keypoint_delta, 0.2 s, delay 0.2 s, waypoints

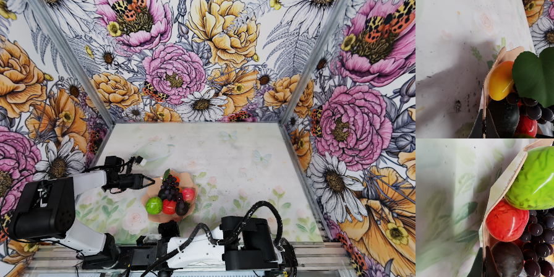R -144 736 169, -13 68 72, -15 -73 66, 3. L -262 736 348, 82 53 22, 58 -74 -36, 3. Camera 797, 0 76 64, 100 0 0

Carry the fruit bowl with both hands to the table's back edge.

R502418500498499500499506495 L499419501498503502503496499
